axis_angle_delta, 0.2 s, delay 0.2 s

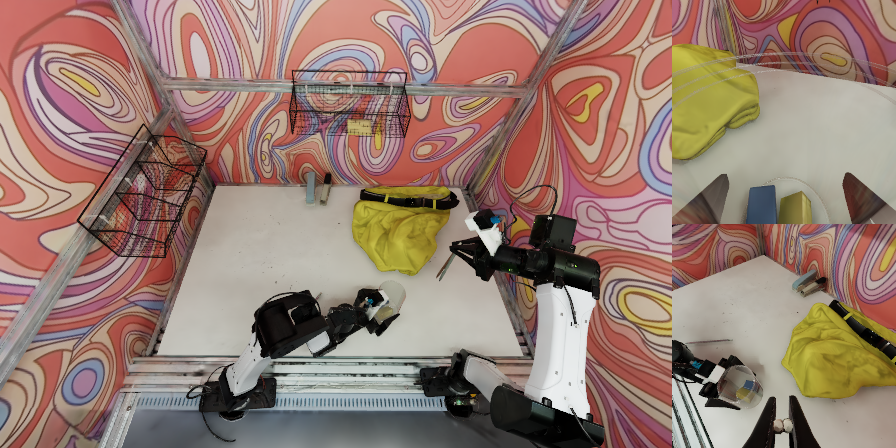R 240 -261 336, 61 61 -51, 70 -71 -1, 10. L 213 -131 59, 43 -89 -15, -90 -44 0, 85. Camera -97 57 899, 60 -5 -80, -6 -100 1

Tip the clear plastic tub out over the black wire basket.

right position: 0.0 0.0 0.0; rotation: 0.78 -0.25 0.57 0.1; gripper: 0.0
left position: 0.4 3.0 7.6; rotation: 0.52 0.62 0.59 5.5; gripper: 6.8
